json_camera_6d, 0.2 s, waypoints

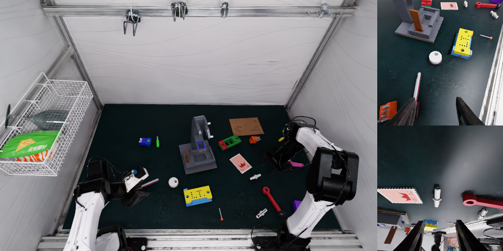R 349 193 880, -40 68 62, 46 73 -51, 44. L -178 245 776, 66 14 74, 49 67 -56, 59. Camera 877, 1 -64 -77
{"right": {"position": [0.349, 0.193, 0.880], "rotation": [0.792, -0.084, 0.605, 0.463, 0.728, -0.506], "gripper": 0.044}, "left": {"position": [-0.178, 0.245, 0.776], "rotation": [0.572, -0.728, -0.378, 0.485, 0.671, -0.560], "gripper": 0.059}}

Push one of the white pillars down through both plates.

{"right": {"position": [0.346, 0.201, 0.903], "rotation": [0.822, -0.055, 0.567, 0.437, 0.700, -0.565], "gripper": 0.044}, "left": {"position": [-0.179, 0.243, 0.777], "rotation": [0.576, -0.726, -0.376, 0.479, 0.672, -0.564], "gripper": 0.060}}
